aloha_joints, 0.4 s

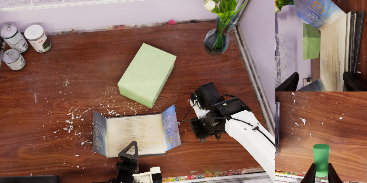R joints 21 82 56 -58 0 4, 236 -214 85, 9 4 -100, 29 -96 -1, 23. L joints -86 97 24 32 -65 45, 165 21 69, 91 -28 -30, -32 -3 -95, 82. Camera 9 -6 874, 43 2 -90, 1 -100 -2
[-1.510, 1.688, 0.413, 0.555, -1.127, 0.787, 0.88, 0.363, 1.435, 0.973, -1.014, -0.003, 0.066, 0.25]

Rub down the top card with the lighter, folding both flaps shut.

[-1.538, 1.676, 0.424, 0.490, -1.151, 0.750, 0.88, 0.406, 1.388, 1.056, -1.116, 0.009, 0.093, 0.00]
